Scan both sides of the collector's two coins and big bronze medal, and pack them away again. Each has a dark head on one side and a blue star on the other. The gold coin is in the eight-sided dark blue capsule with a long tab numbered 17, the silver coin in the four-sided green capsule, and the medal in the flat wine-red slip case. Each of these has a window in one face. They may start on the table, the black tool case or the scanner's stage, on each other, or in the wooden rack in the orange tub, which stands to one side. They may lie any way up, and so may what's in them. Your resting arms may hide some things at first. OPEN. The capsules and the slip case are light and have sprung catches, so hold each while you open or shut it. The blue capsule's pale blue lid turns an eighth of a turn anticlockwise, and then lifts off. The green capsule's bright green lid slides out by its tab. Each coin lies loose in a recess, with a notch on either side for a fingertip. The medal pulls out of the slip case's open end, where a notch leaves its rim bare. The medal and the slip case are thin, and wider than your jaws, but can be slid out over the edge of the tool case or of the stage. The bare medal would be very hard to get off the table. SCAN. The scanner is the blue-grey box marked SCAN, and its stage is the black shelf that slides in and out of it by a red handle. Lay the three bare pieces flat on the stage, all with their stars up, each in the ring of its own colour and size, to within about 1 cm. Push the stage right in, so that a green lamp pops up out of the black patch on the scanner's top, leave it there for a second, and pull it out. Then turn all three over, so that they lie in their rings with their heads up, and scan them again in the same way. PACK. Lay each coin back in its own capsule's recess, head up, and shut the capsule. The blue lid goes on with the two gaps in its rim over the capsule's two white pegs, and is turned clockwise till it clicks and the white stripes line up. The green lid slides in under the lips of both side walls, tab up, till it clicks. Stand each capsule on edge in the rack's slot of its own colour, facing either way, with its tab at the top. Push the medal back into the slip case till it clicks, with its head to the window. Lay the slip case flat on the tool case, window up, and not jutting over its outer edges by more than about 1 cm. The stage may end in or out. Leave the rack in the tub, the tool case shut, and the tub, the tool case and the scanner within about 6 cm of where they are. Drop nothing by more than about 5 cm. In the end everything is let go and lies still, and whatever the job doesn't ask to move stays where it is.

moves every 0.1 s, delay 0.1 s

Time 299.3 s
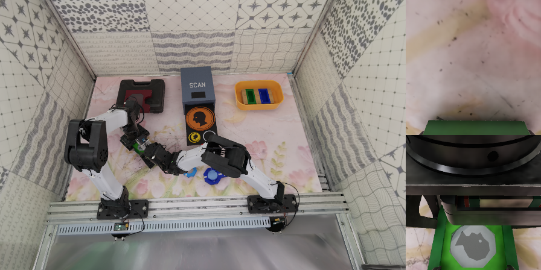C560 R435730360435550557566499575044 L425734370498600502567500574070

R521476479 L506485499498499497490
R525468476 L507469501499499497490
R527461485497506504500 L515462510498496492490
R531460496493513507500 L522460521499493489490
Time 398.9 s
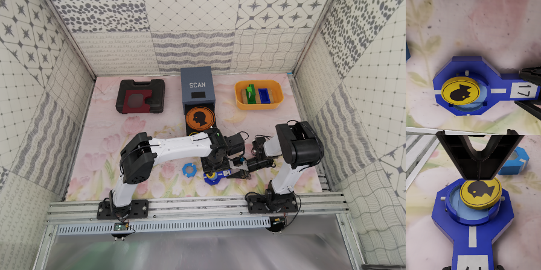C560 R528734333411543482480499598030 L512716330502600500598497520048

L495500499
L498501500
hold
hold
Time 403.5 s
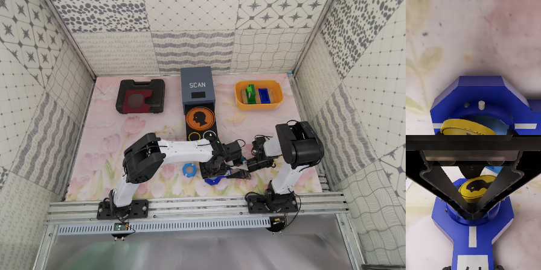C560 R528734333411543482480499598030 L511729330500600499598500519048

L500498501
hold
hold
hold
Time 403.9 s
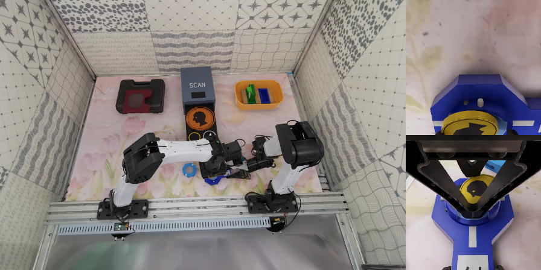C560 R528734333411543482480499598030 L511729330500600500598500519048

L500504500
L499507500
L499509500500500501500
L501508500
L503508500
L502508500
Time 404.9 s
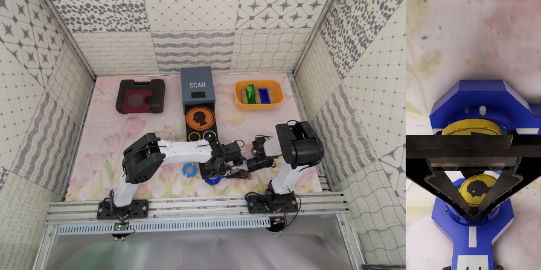C560 R528734333411543482480499598030 L511730330500600501598500519048

L501502499499500500486
L501502499499500500491
L501502499499500500495
L501502499499500500495
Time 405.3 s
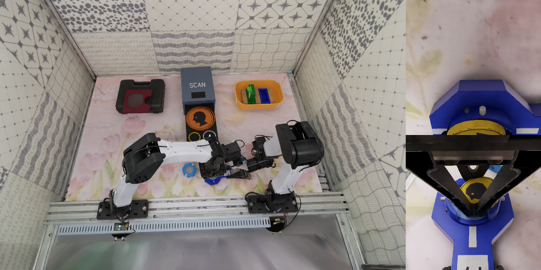C560 R528734333411543482480499598030 L511730330501600500598499519040

L501502499499500500495
L501502500499500500505
L501502499
L501502499
L501502499
L501502500
L501502500
L501502500
L501502500
L501502500
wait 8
L501501499500500500514
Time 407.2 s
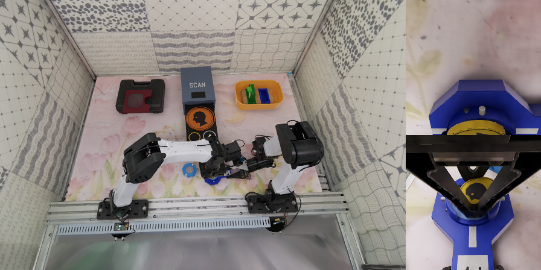C560 R528734333411543482480499598030 L511730330500600500598500519040

L501501500500500500511
L500500500500500500507
L499498500
L499498500
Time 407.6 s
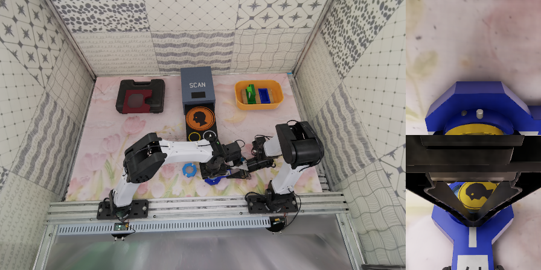C560 R528734333411543482480499598030 L511731330501600499598499519051

L499498500
L499498500
L499498500
L499498500
L499498500
L499498500
L499498500
L499499500
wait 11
L497484500
L494469500
L480457501
L466450503
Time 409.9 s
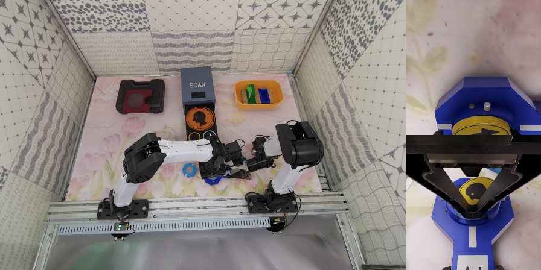C560 R528734333411543482480499598030 L510726329499600499598502519051

L478456502
L495469499
L510493497
L513507497
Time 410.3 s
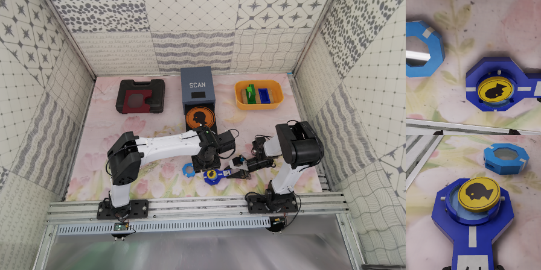C560 R528734333411543482480499598030 L507712331503600501598497519051

L508517496499501503500
L507517498
L510513499
L512512500
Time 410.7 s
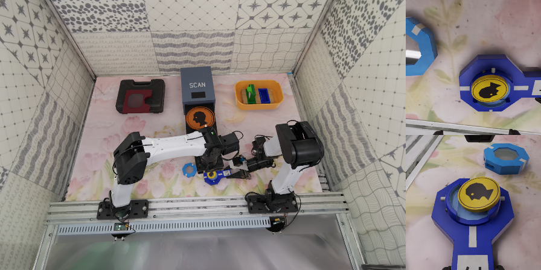C560 R528734333411543482480499598030 L507716330499600499598501518051

L513512500
L514512500
L512510501
L511507501
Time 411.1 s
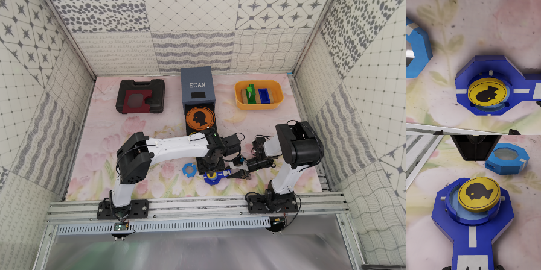C560 R528734333411543482480499598030 L508718329499600499598501518051

L510506501
L509505501
L509506501
L508506501
L507505500
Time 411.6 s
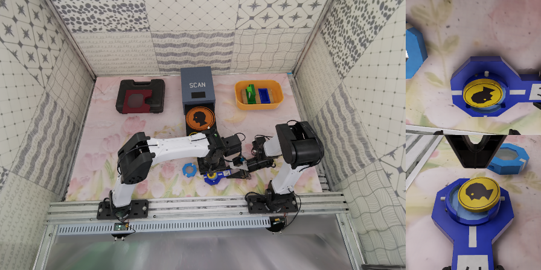C560 R528734333411543482480499598030 L510719330500600499598500518051

L504503500
L503500500
L501500501
hold
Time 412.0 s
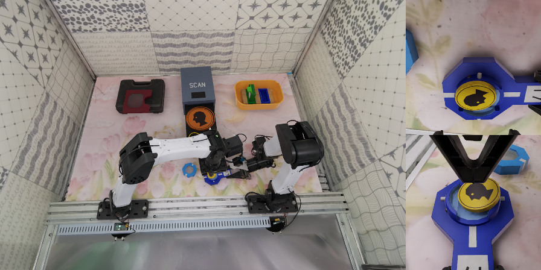C560 R528734333411543482480499598030 L511719330501600500598499519051

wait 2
L496511499500500502500
L493520499499500503500
L493520498499500503500
L493524499499500503500
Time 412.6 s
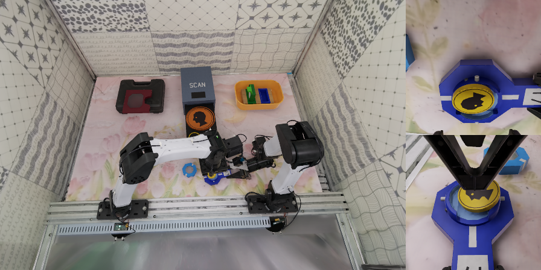C560 R528734333411543482480499598030 L511722330500600499598500519051

L496522500
L496518500
L496517500
L496515500
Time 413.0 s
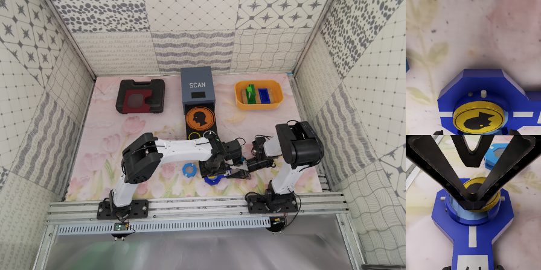C560 R528734333411543482480499598030 L511727330500600499598501519051

L496512500
L495513499
L495513499
L494512499
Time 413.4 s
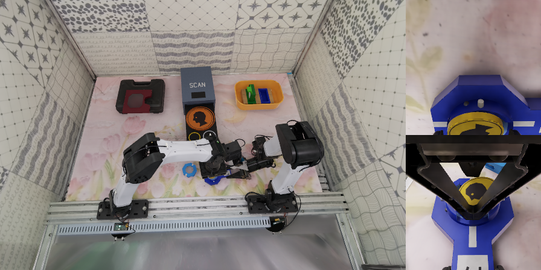C560 R528734333411543482480499598030 L511729330500600500598500519051

L494509499
L494507499
L497503500500500501483
L500500501500500500483
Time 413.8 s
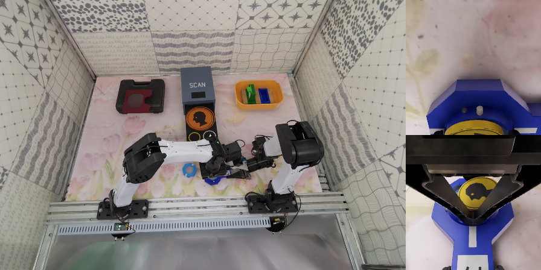C560 R528734333411543482480499598030 L511730330501600500598499519044

L500500501500500500491
L499500502500500500495
L499500501500500500495
L499500501500500500495
L500493501500500499505
L500486502
L500486501
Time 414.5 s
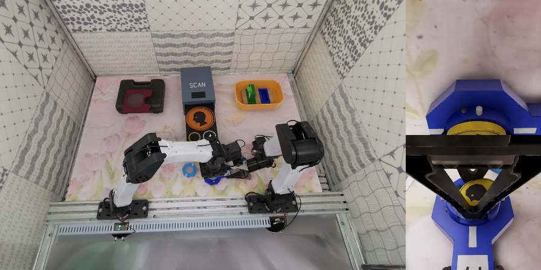C560 R528734333411543482480499598030 L512730330501600500598499519040

L500488500
L497494499
L496498499
L496501499
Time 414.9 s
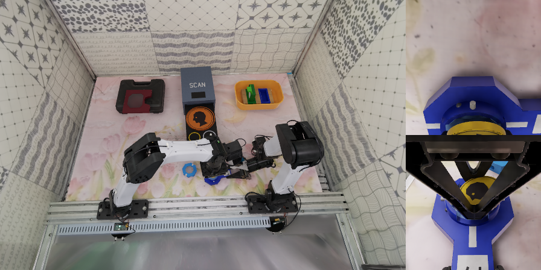C560 R528734333411543482480499598030 L512729330501600500598499519040

L496502499
L496502499
L495501499
L496501498
L495501498
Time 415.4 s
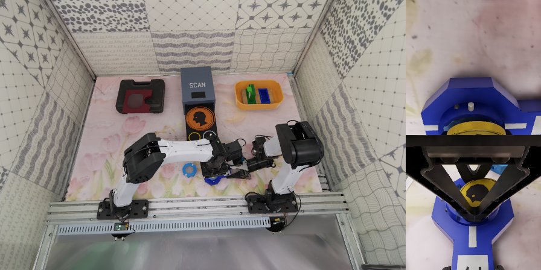C560 R528734333411543482480499598030 L512729330502600500598498519040

L495501498
L496500499
L498497499
L500496500
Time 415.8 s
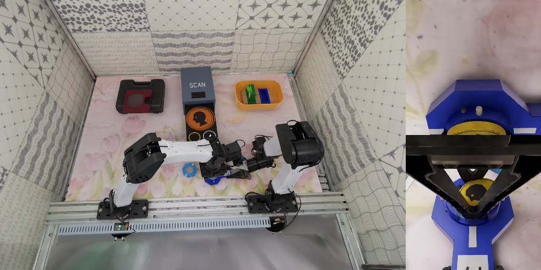C560 R528734333411543482480499598030 L511730330501600500598499519040

L500496500
L500496500
L500496500
L500497500
L500497500
L500498500
hold
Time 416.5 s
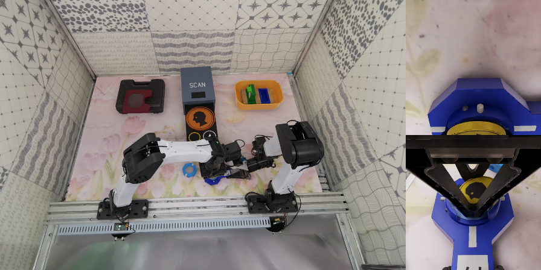C560 R528734333411543482480499598030 L511729330501600500598499519040

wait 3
L502499498
L504498496
L505498495
L505499494
L505499495
L505498496
L504499496
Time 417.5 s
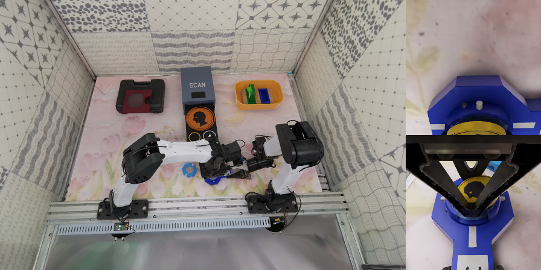C560 R528734333411543482480499598030 L511729329501600500598499519040

L502500497
L502500497
L502500497
L502500497
L502500497
L502500497
L502500498
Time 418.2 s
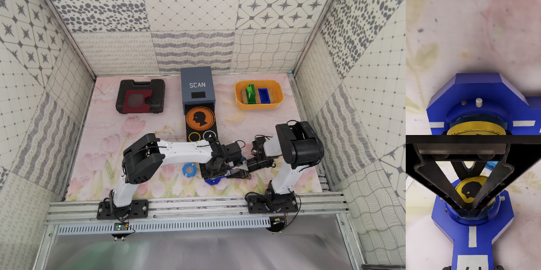C560 R528734333411543482480499598030 L512729328501600500598499519040

hold
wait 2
L500503500500500502500
L498505499
L497508499
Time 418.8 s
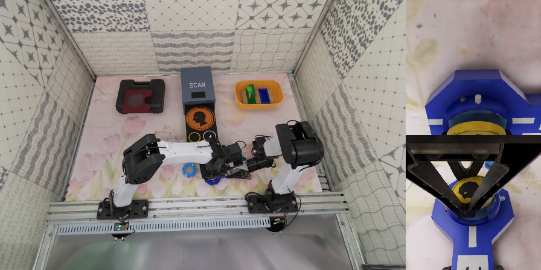C560 R528734333411543482480499598030 L512729328502600500598498519040

L496509499
L496508499
L498506500500500502514
L501504501500500501509
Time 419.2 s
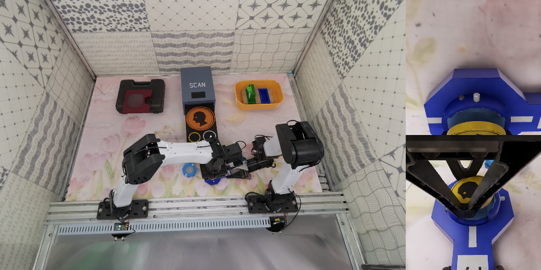C560 R528734333411543482480499598030 L512729328502600500598498519043

L501504501500500501505
L501504501
L500504500
L499505500
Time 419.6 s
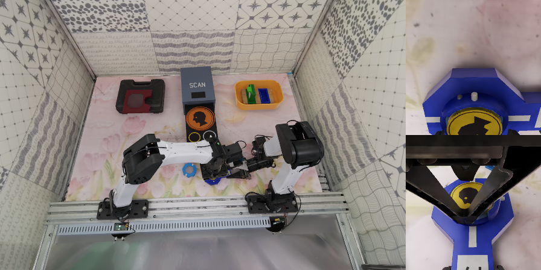C560 R528734333411543482480499598030 L512729328502600500598498520049

L499505500
L499505500
L499505500
L499504500
L499502500
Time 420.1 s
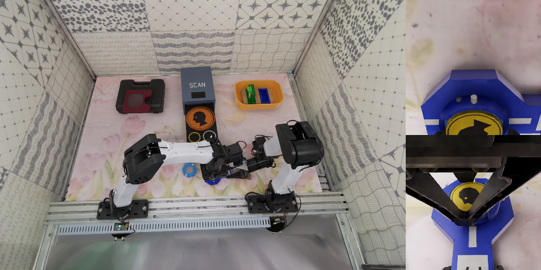C560 R528734333411543482480499598030 L512730328501600500598499520049

hold
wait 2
L497486502500501500500
L495472504500502500500
L493471504500510500500
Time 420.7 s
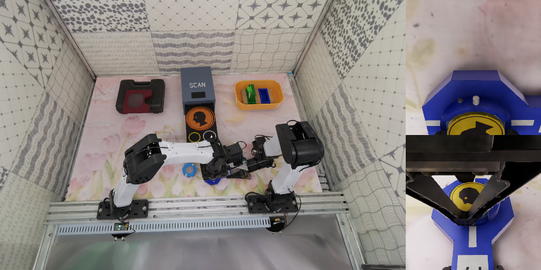C560 R528734333411543482480499598030 L512728328500600499598500519049

L491475504501518500500
L488480503501524500500
L488482505501527499500
L488483507501528498500
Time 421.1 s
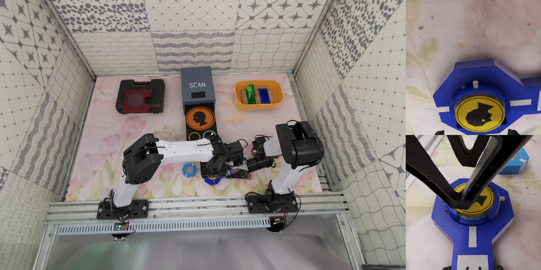C560 R528734333411543482480499598030 L511725328499600499600502501049

L486484507501529498500
L484486506501530498500
L484488505501530499500
L485488506501530499500
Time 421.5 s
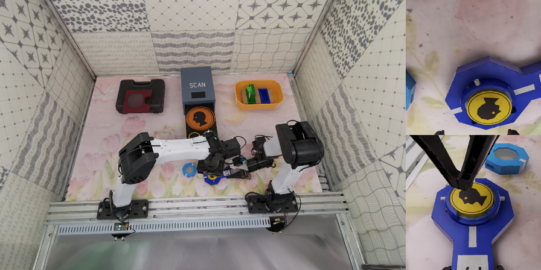C560 R528734333411543482480499598030 L508723329499600499597501474049

L486488506501530498500
L485489506501530498504
L485488506501530498500
L486488506501530498506
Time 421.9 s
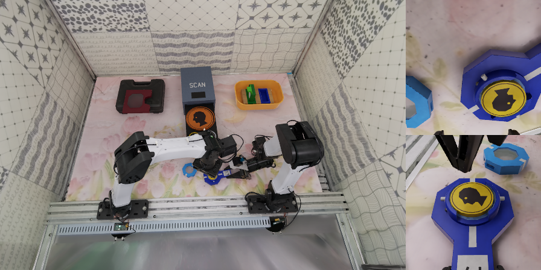C560 R528734333411543482480499598030 L505722330498600499586501449052

L486488506501530498500
L486489505501530498506
L486489505501530498500
L486489505501530498505
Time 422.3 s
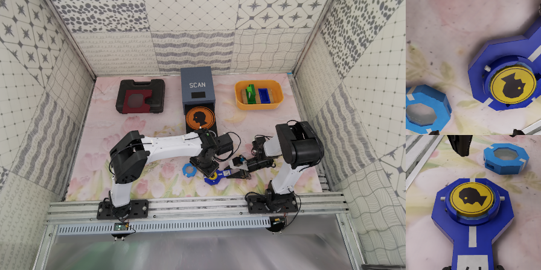C560 R528734333411543482480499598030 L502720331498600499569500427059

L486489506502530498500
L486489506502530498505
L486489506501530498500
L486489506501530498506
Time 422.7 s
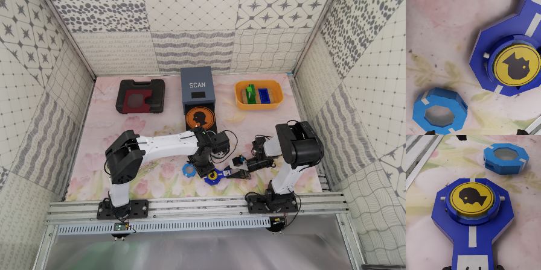C560 R528734333411543482480499598030 L499719332498600499546500411064

L486490505501530498500
L486490504501531498506
L486490504501531498500
L486489505501530498505
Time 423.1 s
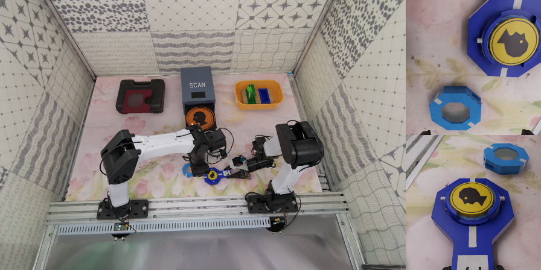C560 R528734333411543482480499598030 L496718333498600499519500402071

L486490505501530498500
L486490505501530498500
L486491504501530498500
L486491504501530498500
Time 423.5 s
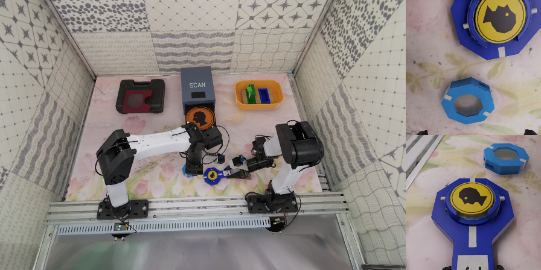C560 R528734333411543482480499598030 L493717334498600500492500400074

L486491504501530498500
L488491503500530497500
L488492503500530498500
L490497502500524498500
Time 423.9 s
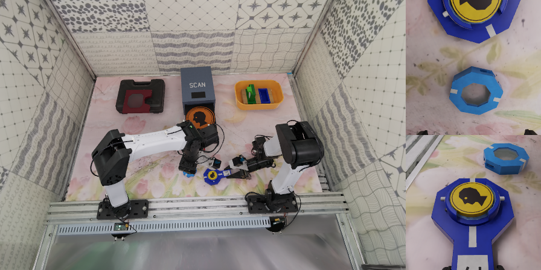C560 R528734333411543482480499598030 L489715336498600501462500407074

L492501500500517498500
L493504500500512497500
L496503502501509496500
L498503503501507495500
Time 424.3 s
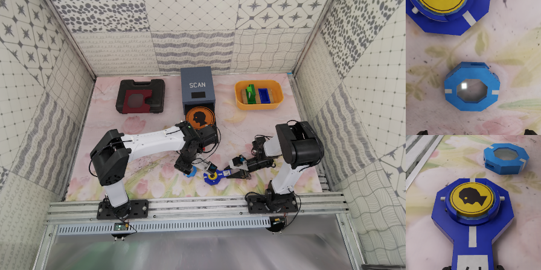C560 R528734333411543482480499598030 L487718335496600500452498412074

L500501503501505495500
L500499503501504495500
L501496503501502495500
L500496502501501496500
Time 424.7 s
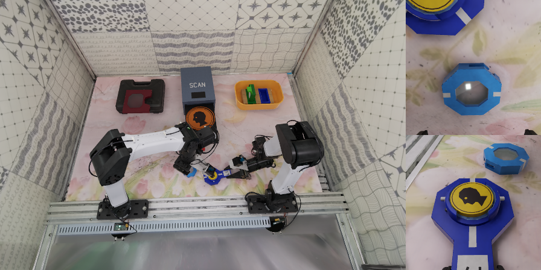C560 R528734333411543482480499598030 L487719336497600500448498414074

L500495501501501496500
L500495501501501496500
L500495501501501496500
L500497501
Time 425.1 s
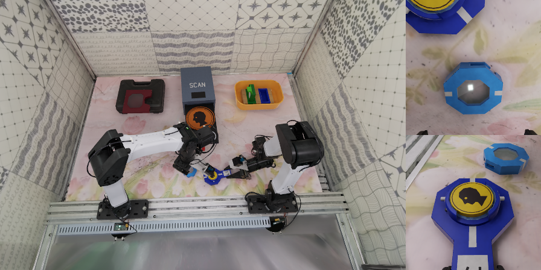C560 R528734333411543482480499598030 L486718336499600501448501415074

hold
hold
L501501498
L501501498
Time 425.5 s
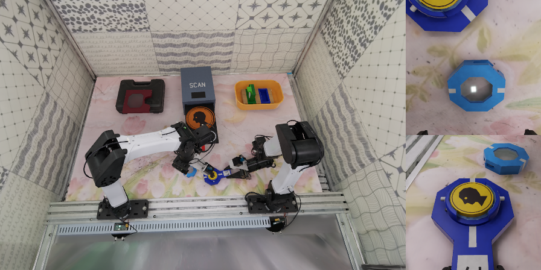C560 R528734333411543482480499598030 L486718336500600502447502415074

hold
hold
L499515498499498502500
L499528498498497503500
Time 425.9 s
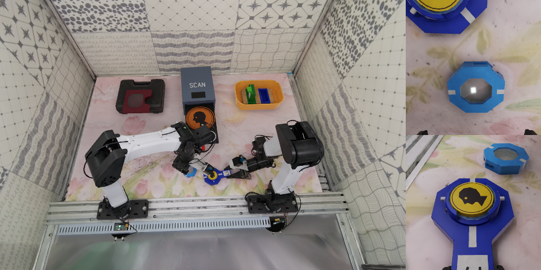C560 R528734333411543482480499598030 L487719336501600502447502415074

L499528498498497503500
L501530499499497502500
L503528500
L503523501
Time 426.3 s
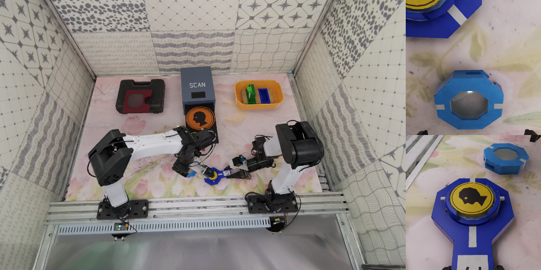C560 R528734333411543482480499598030 L485726335499600500449500414074

L503520501
L503518501
L502518501
L501519500
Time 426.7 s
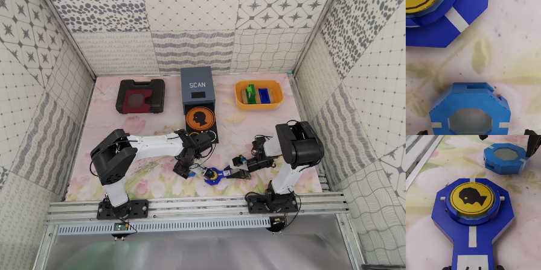C560 R528734333411543482480499598030 L486730335500600501449501414074

L501516500
L500515500
L500515500
L499516499
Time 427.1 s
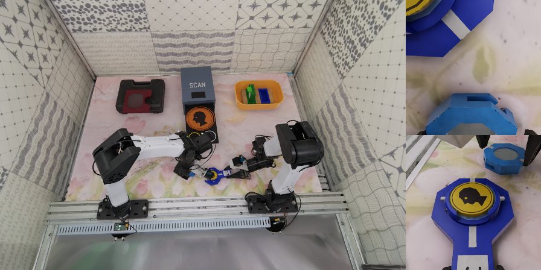C560 R528734333411543482480499598030 L486733335500600501449501414074

L499513499
L499510499
L501505500500499501500
L501502500500500500500
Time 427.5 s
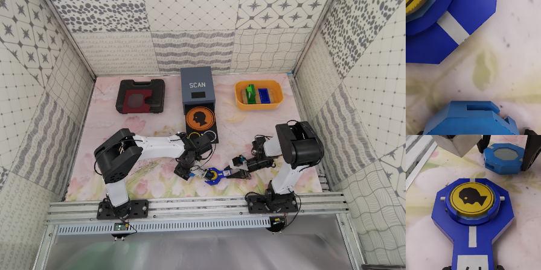C560 R528734333411543482480499598030 L486734336501600501449501414074

hold
L500502500
L500502500
L500502500
L500502500
L499502500
L500502500
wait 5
L500501500500500501478
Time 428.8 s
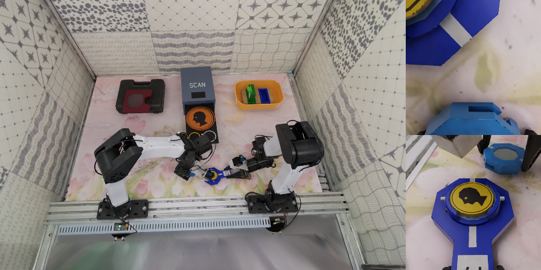C560 R528734333411543482480499598030 L486735336501600501449501414074

L500500500500500500478
L500500500500500500488
L500499500500500500491
L500500500500500500491
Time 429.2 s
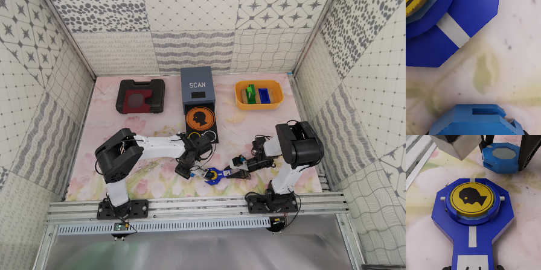C560 R528734333411543482480499598030 L486735335500600501449501414062

L500500500500500500491
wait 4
L503484499
L507469497501500498490
L520465492501501494490
L530466488502502489490
L536471483502502486490
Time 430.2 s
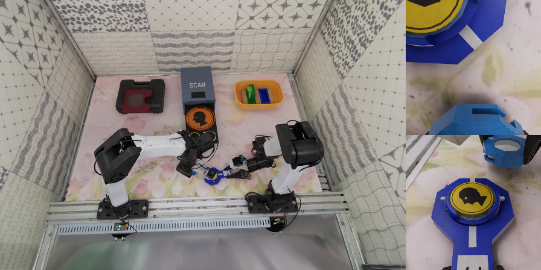C560 R528734333411543482480499598030 L491729335503600502448503415062

L537475484502502485490
L537477488503501485490
L536477492503500485490
L533478495503500485490
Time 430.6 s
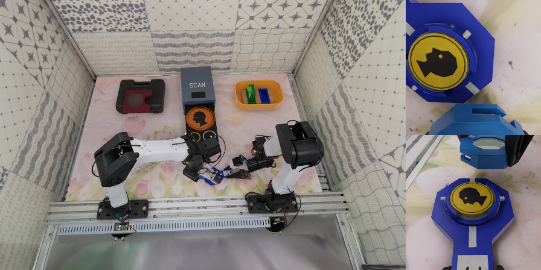C560 R528734333411543482480499598030 L501726329513599503445510417062

L529479496503500487490
L523481498502499489490
L520485499502499490490
L517490500502499491490
